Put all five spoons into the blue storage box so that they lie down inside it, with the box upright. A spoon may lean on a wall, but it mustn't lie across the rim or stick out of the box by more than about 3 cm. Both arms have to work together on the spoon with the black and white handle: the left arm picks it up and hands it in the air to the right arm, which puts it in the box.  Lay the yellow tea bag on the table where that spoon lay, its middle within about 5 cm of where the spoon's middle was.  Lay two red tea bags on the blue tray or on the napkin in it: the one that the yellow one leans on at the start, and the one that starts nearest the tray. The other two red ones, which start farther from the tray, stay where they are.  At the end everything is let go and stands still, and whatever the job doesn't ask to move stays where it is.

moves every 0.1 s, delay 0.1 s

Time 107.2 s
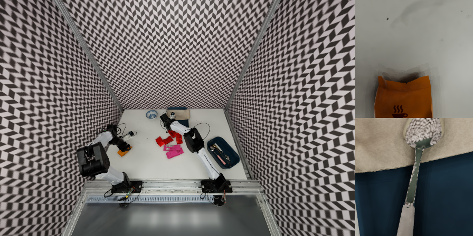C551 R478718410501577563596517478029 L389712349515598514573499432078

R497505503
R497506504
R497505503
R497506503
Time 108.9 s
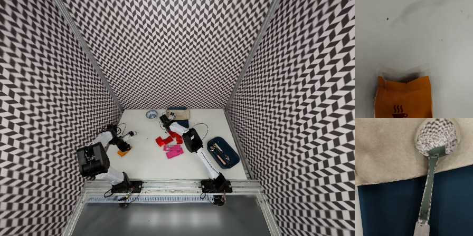C551 R476721413500574568595520478029 L389712349515598514573499432078

R500501500500500500471
R500501500500500500488
R501501499499500500489
R501501499499500500489
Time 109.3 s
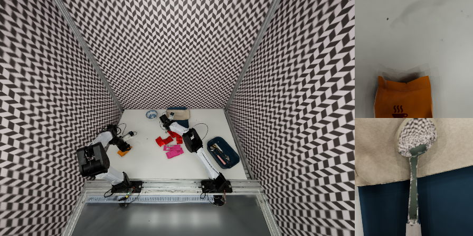C551 R475721414500573568595520478012 L389712349515598514573499432078

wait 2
R500494500
R499487501
R497472504
R496461506
R508454488
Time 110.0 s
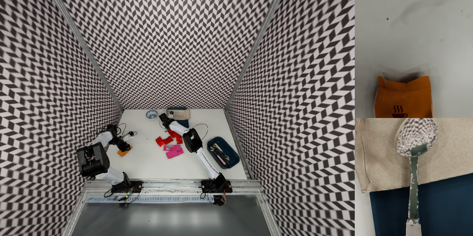C551 R474715415500573568595521478012 L389712349515598514573499432078

R522455468498499498490
R537458450496498496490
R538439451500497500490
R521436472506497504490
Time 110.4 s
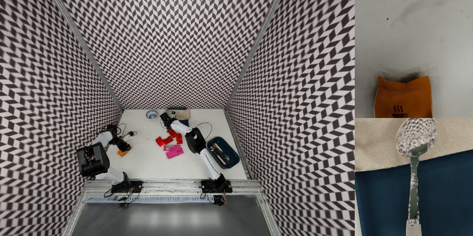C551 R482710405505578563596513476012 L389712349515598514573499432078

R517445481507495506490
R520464482505493504490
R531480473501492500490
R525480479501492500490
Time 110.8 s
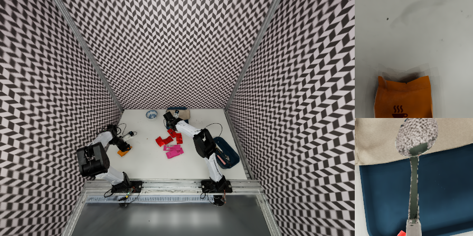C551 R489698396501576565597516480012 L389712349515598514573499432078

R526473484503492502490
R528472485504491503490
R535477479503489502490
R527479484503490502490
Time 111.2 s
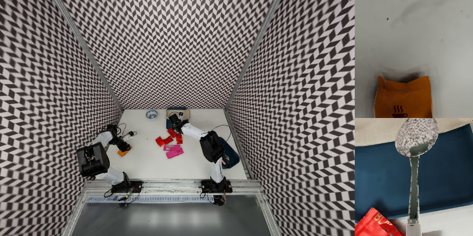C551 R499696388499577563598513485012 L389712349515598514573499432078

R526479484503490502490
R526481482503489501490
R532484476502488500490
R527483482503489501490
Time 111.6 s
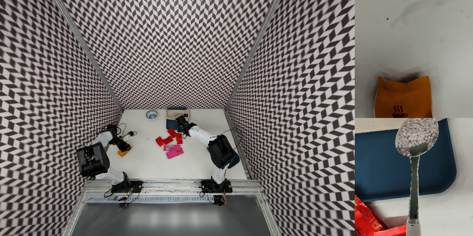C551 R509695382496578562599512492012 L389712349515598514573499432078

R526482483503489501490
R526484480503488501490
R532487475502487500490
R525487479502489501490
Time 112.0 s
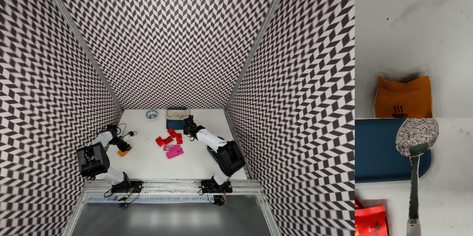C551 R521693375492579561599510499012 L389712349515598514573499432078

R524487480502488501490
R526490476501487500490
R532493470500486499490
R526493475500488499490
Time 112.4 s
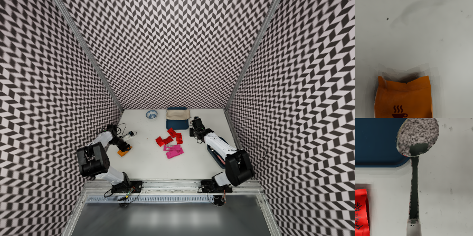C551 R529691371489579561599510505012 L389712349515598514573499432078

R524493474500487499490
R524496472499486499490
R530498466498485499490
R524496472499487500490
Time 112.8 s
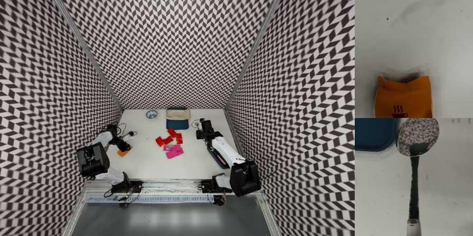C551 R540689365487579560599508512012 L389712349515598514573499432078

R521496472500486500490
R521499470499485499490
R525500465499484499490
R519499470499486500490
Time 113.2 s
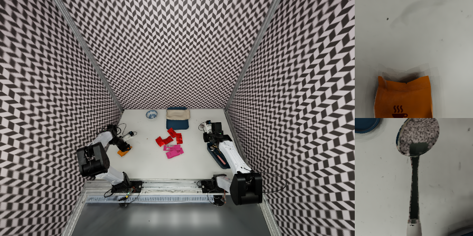C551 R551688358485580558598506518012 L389712349515598514573499432078

R517499470499484500490
R517500469499483500490
R522499466499483501490
R515496471501485501490
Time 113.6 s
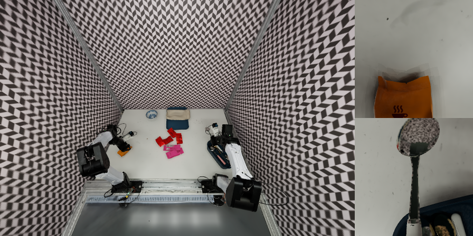C551 R563688351483582554597504524012 L389712349515598514573499432078

R512494472501483501490
R513491473503482501490
R519488471503482501490
R513490477503484501490
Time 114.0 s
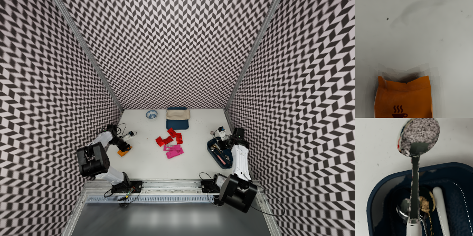C551 R573688343481584551595503530012 L389712349515598514573499432078

R509498478503482502490
R510504476503482502490
R516507474503483502490
R508503481504486502490
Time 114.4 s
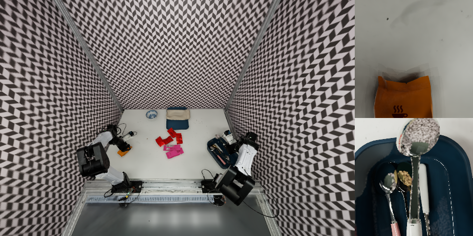C551 R583690336478585547592502538012 L389712349515598514573499432078

R498511490505487502490
R491521495506489503490
R491532496506492504490
R491530496505494505490
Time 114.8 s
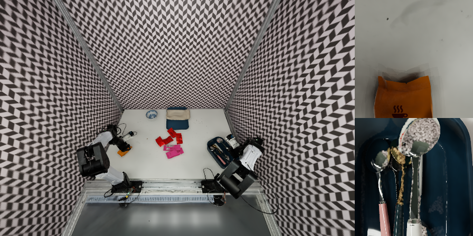C551 R587696332476586545589501546012 L389712349515598514573499432078

R494524500506496503490
R495518504507497502490
R492518503507498503490
R491516502506498504490
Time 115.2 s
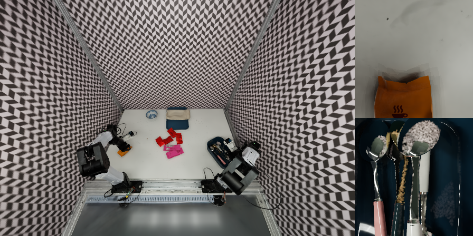C551 R587706331474586543587502549012 L389712349515598514573499432078

R491512502506498504490
R491509503506498504490
R490507502505498504490
R489507501505499505490
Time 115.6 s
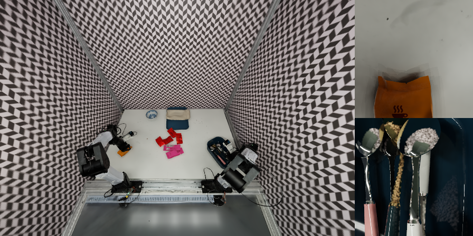C551 R588711331475586544587500549012 L389712349515598514573499432078

R488507500504499505490
R487508498503499506490
R487507497503499506490
R486505496502499506490
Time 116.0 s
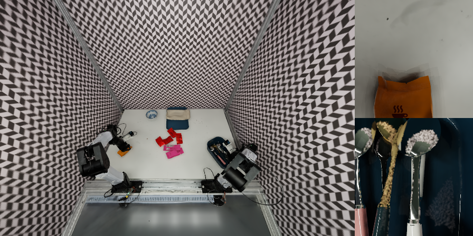C551 R589713332476585547587498549012 L389712349515598514573499432078

R485503495501499507490
R485502494501499507490
R485502493501499507490
R484501493501499507490
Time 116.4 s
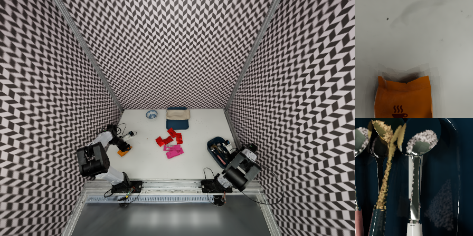C551 R589713333476585547587497549012 L389712349515598514573499432078

R484501494501499507490
R484501494501499507490
R484501494501499507490
R484501494501499507490
R484501494501499507490
R486501494500499506490
R490499495500499504490
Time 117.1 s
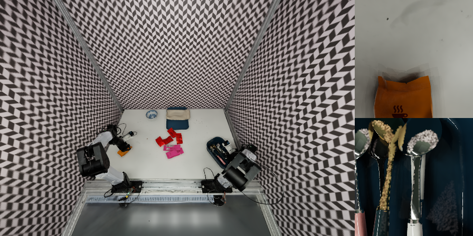C551 R587714332474584547587499549012 L389712349515598514573499432078

R493498497
R495498498
R495498498
R496498498
R496498498
R496498498
R496498498
R496498498
R496498498
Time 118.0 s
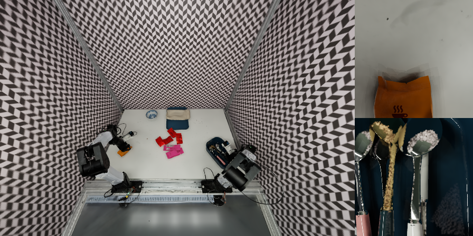C551 R586714332472584547587501550012 L389712349515598514573499432078

R497498499
R499498500
hold
hold
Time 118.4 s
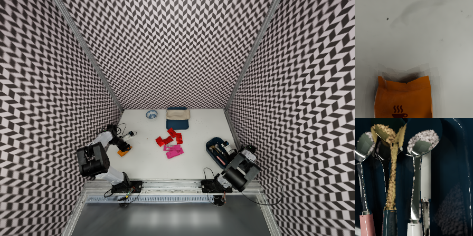C551 R585714331471583547587502550012 L389712349515598514573499432078

hold
hold
R501499501501500500529
R501499501501500500529
R501499501501500500522
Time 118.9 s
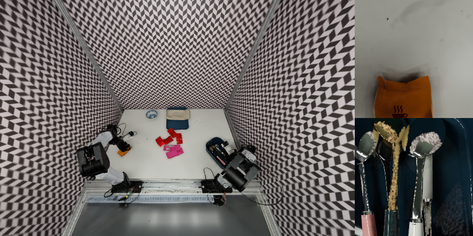C551 R585714331470583547586503550028 L389712349515598514573499432078

R502499502
R503499502
R503499502
R503486503
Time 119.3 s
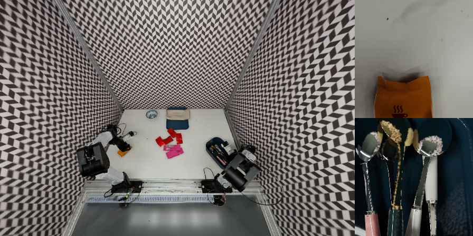C551 R584714330470583546586503551039 L389712349515598514573499432078

R503474503
R502453505
R502437507502501498500
R484439510499504498500
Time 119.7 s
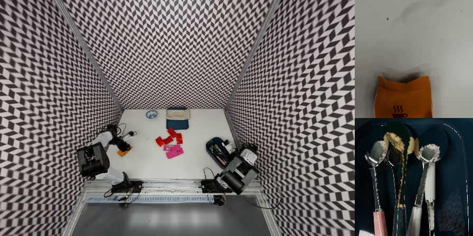C551 R585706331470583547586502551039 L389712349515598514573499432078

R466449512496506500500
R454473512492509502500
R460489512491513501500
R469499515491516500500
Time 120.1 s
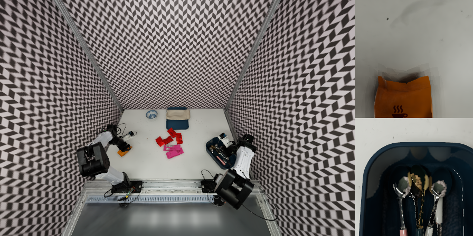C551 R572690335470583547585500553039 L389712349515598514573499432078

R473503518493518498500
R475505522494519496500
R476504525497519495500
R477502529499520495500
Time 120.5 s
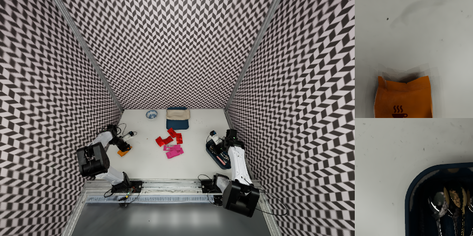C551 R557691337471588538587507549039 L389712349515598514573499432078

R476502531500520495500
R475502532500520495500
R473499535501519495500
R472494539504519495500
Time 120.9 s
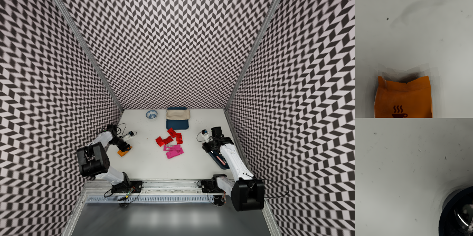C551 R545695339478592531591508541039 L389712349515598514573499432078

R470490542506518496500
R467490541506518497500
R465491540506517497500
R464492540506517497500
